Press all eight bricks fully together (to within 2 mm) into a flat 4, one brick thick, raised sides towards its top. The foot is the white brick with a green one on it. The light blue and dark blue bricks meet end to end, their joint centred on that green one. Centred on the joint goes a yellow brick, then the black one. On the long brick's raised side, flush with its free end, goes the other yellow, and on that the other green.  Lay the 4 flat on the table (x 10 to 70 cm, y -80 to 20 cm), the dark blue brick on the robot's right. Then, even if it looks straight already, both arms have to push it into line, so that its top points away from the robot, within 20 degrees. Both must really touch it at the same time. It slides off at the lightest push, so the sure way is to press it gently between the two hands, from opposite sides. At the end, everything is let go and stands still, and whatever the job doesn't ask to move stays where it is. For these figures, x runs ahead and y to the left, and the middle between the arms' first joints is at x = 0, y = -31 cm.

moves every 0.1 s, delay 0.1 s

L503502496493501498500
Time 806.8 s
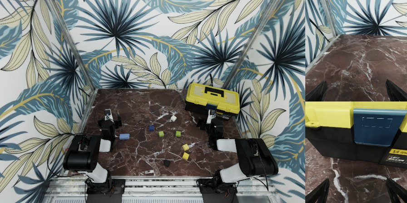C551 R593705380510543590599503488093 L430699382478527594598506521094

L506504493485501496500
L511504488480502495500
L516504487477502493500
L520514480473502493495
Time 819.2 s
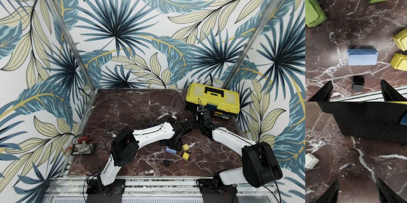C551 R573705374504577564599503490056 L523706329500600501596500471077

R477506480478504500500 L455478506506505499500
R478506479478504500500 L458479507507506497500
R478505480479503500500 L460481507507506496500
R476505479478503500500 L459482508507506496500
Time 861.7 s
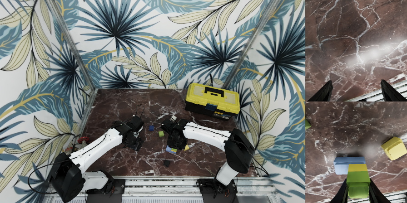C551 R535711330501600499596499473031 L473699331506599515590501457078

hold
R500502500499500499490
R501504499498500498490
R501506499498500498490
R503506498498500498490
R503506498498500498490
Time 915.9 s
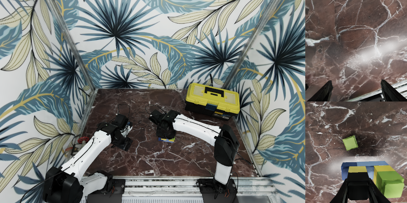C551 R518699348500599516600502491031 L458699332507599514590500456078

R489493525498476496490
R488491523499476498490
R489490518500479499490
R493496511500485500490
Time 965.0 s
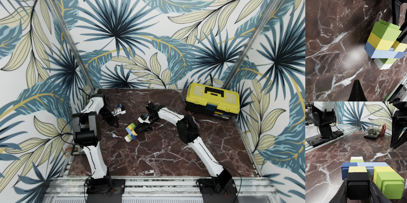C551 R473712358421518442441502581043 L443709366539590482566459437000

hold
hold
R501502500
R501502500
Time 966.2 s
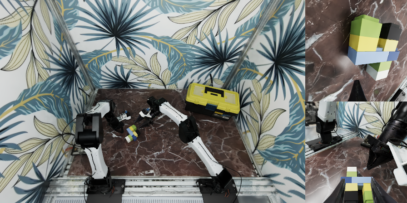C551 R476698362420518443442496581043 L452716359537590479565458437000

R509492497501499492489 L524512491504498499500
R509495495507498488489 L520514494503499498500
R514502493512498484483 L516506498504498498500
R518507490516497482489 L515501494504498497500
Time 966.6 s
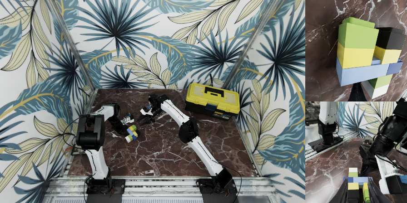C551 R478693362421525444441493581027 L457722356537591480567460437000

R522509488518497482484 L517497489503495497500
R524502486522496484489 L518493488503492497500
R522498488527495488483 L518492488503489498500
R515499496532494492488 L518493490503488498500
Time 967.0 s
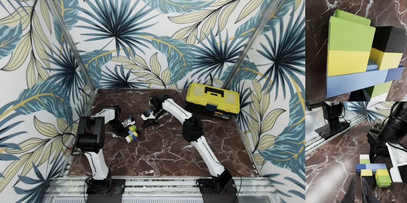C551 R486696357430547446437495578001 L459723352537591483570460441000

R513513498529494490500 L519493491502487497500
R513523498527495487500 L520493492502486497500
R512526500527495487500 L520493492502486497500
R511524501527494487500 L521493492503486497500
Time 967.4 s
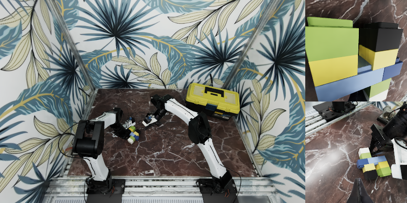C551 R490700354438563453432486572000 L462723349538592487577461449000

R508520505528494489500 L521493494503486497500
R506519507528494489500 L521494495502486497500
R505516508527494489500 L521494497502485497500
R503513509527494489500 L521494497502485497500
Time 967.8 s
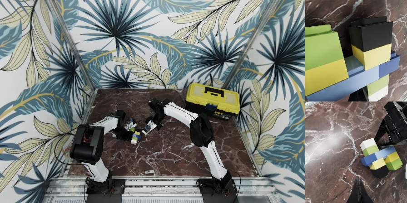C551 R492709353452581467424480562000 L468722347539592494583462460000

R503506509521496492500 L522494498503485497500
R503500508515499495500 L521494499503485497500
R504507508510500498500 L515494501503489498500
R504516507507501499500 L509495502503493499500
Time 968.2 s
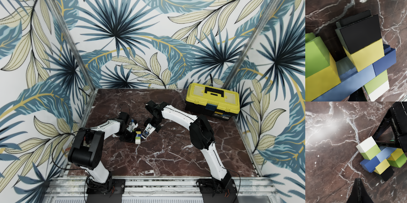C551 R492712354458588477420477556000 L473722345541591499587461471000

R503519504505501500500 L490495500503496499500
R501518505505501500500 L474496495503498499500
R500515506504501501500 L465496492
R500512506504501500500 L464496496
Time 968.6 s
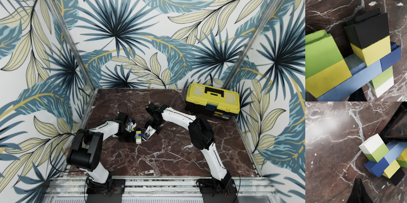C551 R493718354458588478420476555000 L466722346540591502589461477000

R501512504503501499500 L472495499502504499500
R502513503 L479496501502505498500
R503514502 L485495503502506498500
R504513501 L493497507501505498500
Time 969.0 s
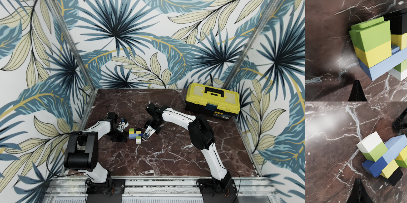C551 R492718355457588480421473555000 L457722347540592503590462477000

R504512500 L500497508500505498500
R505512500 L504497508500504498500
R505512499 L504497507501503498500
R505512500 L505497506501502498500
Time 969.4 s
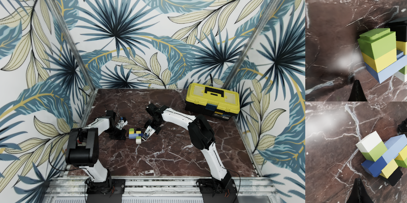C551 R492719355457588480421473555000 L456721351540592503589462474000

R504510500 L505498507500502498500
R502507500 L505498508
R501505500 L505498506
R501504499 L505497502
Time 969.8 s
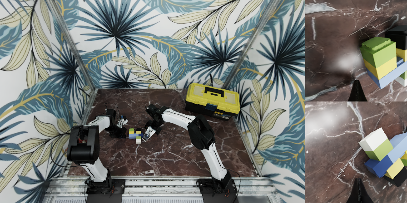C551 R493721355458589481420474555000 L456722354540592503589462474000

R500502499 L505497499
L505497498500502497500
L505498498500502497500
L505498498
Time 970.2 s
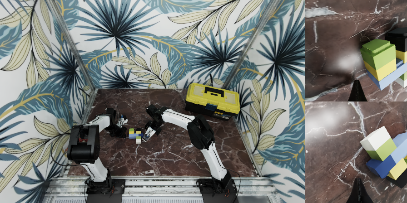C551 R493721355459589481420474555000 L456721354540592502589462474000

L504498499
L503499499
L502499499
hold
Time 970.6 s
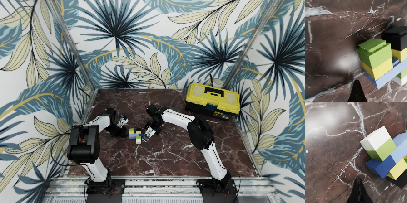C551 R493721355459589481420474555000 L457721353542591502588460473000

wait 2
R494500500500498500500 L503500499500498501500
R488500500500497501500 L505499498500497501500
R485499501500496501500 L504499498500496501500
R485496501500497501500 L507499499501496501500
